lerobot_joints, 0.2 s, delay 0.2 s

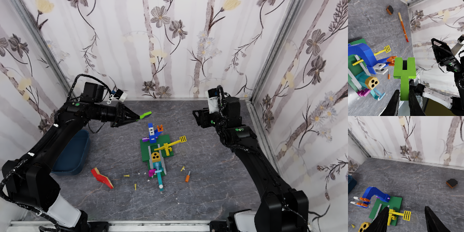R joints 10 76 64 -15 -21 6, 400 -174 290, 75 49 -43, 42 -87 -26, 48. L joints -12 93 90 -47 53 -31, 360 93 298, 19 -85 -49, -14 -52 84, 11. Camera -128 -65 903, 64 0 -77, 0 -100 0
{"right_j1.pos": 10.1, "right_j2.pos": 75.8, "right_j3.pos": 64.3, "right_j4.pos": -15.2, "right_j5.pos": -21.0, "right_j6.pos": 6.2, "right_grip.pos": 53, "left_j1.pos": -12.1, "left_j2.pos": 93.5, "left_j3.pos": 89.5, "left_j4.pos": -47.0, "left_j5.pos": 53.1, "left_j6.pos": -31.2, "left_grip.pos": 12}

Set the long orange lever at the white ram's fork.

{"right_j1.pos": 1.5, "right_j2.pos": 84.3, "right_j3.pos": 73.1, "right_j4.pos": -27.8, "right_j5.pos": -20.9, "right_j6.pos": -5.9, "right_grip.pos": 54, "left_j1.pos": -8.0, "left_j2.pos": 93.1, "left_j3.pos": 83.7, "left_j4.pos": -47.1, "left_j5.pos": 56.0, "left_j6.pos": -9.6, "left_grip.pos": 0}
